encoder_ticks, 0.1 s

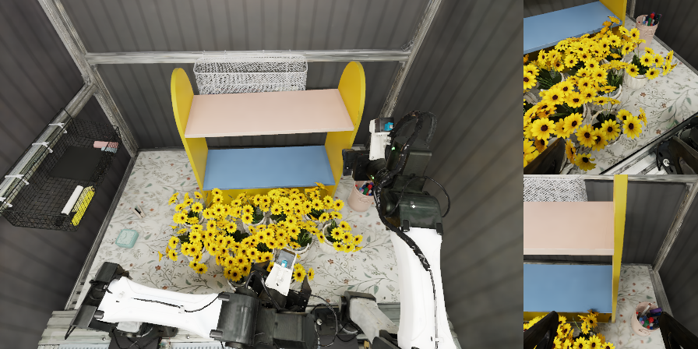R joints -9 59 79 -41 -8 -3, 325 -320 410, 93 3 -36, 3 -100 0, 92. L joints -98 102 90 -53 -52 -60, 73 -110 246, 76 -38 -54, -44 -90 1, 91. Camera -123 -58 879, 63 0 -78, -1 -100 -2
1944,2725,2949,1587,1951,2010,92,933,3213,3070,1447,1452,1369,91

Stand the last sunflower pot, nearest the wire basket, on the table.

1944,2725,2949,1587,1951,2010,92,929,3196,3092,1388,1426,1361,92
